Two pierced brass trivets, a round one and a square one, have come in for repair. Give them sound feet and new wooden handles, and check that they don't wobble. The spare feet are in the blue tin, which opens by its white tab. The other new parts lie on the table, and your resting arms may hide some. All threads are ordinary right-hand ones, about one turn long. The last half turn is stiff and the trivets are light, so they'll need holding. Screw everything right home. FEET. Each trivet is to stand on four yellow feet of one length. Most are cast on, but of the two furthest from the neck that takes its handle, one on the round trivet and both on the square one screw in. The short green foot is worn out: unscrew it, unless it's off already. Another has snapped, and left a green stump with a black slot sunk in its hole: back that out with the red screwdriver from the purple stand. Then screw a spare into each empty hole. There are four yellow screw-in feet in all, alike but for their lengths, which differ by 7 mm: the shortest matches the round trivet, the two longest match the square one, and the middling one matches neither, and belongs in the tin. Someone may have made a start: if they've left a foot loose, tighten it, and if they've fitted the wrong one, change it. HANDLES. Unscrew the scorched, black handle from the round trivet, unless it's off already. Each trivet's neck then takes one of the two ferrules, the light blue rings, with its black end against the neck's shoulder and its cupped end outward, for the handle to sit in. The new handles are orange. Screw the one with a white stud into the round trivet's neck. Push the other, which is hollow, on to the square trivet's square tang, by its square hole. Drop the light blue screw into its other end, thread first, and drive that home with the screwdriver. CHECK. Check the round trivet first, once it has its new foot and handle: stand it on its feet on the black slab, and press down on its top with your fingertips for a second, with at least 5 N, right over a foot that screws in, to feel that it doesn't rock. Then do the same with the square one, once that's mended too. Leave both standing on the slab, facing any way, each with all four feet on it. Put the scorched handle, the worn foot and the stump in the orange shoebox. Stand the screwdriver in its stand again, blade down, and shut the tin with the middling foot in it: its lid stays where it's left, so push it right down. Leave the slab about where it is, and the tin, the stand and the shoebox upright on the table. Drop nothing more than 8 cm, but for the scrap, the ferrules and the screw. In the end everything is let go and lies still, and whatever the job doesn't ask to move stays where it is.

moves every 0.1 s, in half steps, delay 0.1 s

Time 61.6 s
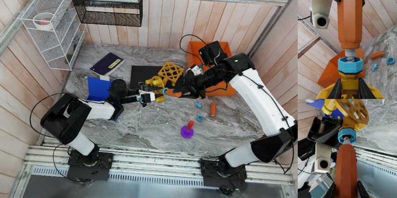C559 R529652349430571500568567470029 L518670364598497518515566427022

R493510510
R493510508
R496506507
R496504505
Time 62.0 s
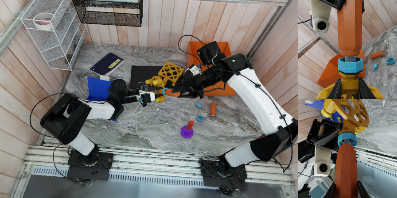C559 R528653350430571500568567470029 L518670364598497518515566427022

R499502504
hold
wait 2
R497504503491514510500
R494504507483526522500
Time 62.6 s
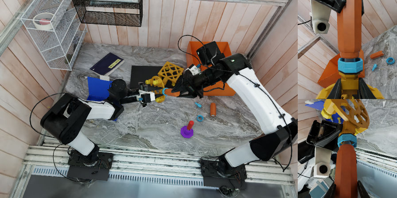C559 R528654351430571501567567469029 L518670364598498518515566427022

R492504506474538532500
R490496505472542538500 L501490498505500497490
R488494507469546541500 L501484498507500496490
R486494511467546540500 L499484498507500496490
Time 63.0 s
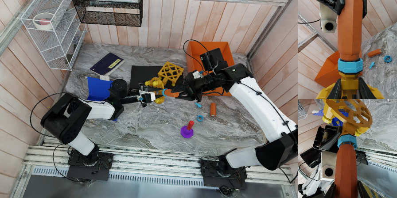C559 R528656351421560509549572451029 L518672365598500519514564425022

R486494511465546542500 L499484498507500496490
R488494511462546543500 L501484496507502496490
R488494511462546543500 L502484494507502496490
R488496511460546543500 L502484492507504496490
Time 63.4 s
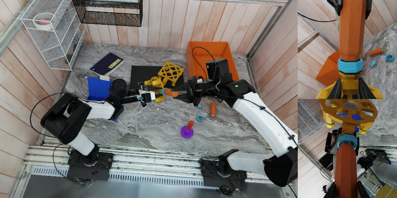C559 R527656352414546522521571433029 L518672366598500520515564425022

R490496512470534531500 L502484492507504496490
R491498510480520519500 L502486492506504495490
R491502508487510509500 L503488490505504497490
R493508504491506503500 L503494488502506499490
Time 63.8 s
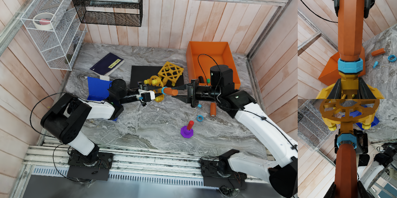C559 R527654353412537529502565424029 L517670367598498522518566427022

R493514502494502500500 L506498487500506500490
R494514500 L506500487500506500490
R496514501 L504500487500506500490
R496514501 L503500488500506500490
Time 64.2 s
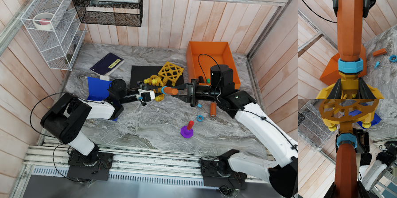C559 R526654353412537530501564423029 L517670367598498522518566427022

R496514501 L503500488500506500490
R496516501 L503500488500506500490
R496516501 L503500488
R496516501 L503500488
R496514501 L503500488
R496516501 L503500488
R495516503 L503500488
R495516503 L503500488
R496516501 L503500488
R502506499495496503500 L503500488
R510498495492490506500 L503500488
R510498495492490506500 L503500490
R504500495494492505500 L502502492
R499502498498494501536
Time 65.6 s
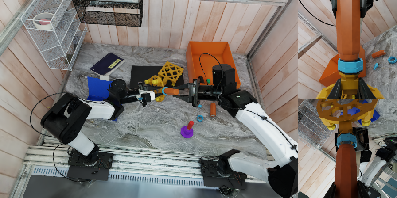C559 R528653352410535525501561421029 L518670365598497519516567427022

R499502502501498498535
R501500502502498499520 L494510515495494503490
R502492499 L486526540488482507490
R502490499 L486534546485478508490
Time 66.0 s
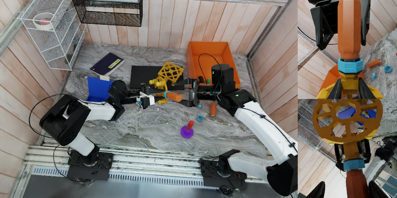C559 R527655353410536524502560420063 L520665359599493508511571430022

R501490498 L490534541485480508490
R501490498516496496500 L494532534487484509490
R500490500528492490500 L498530522488488507490
R501492502562480474500 L500524515492494506490
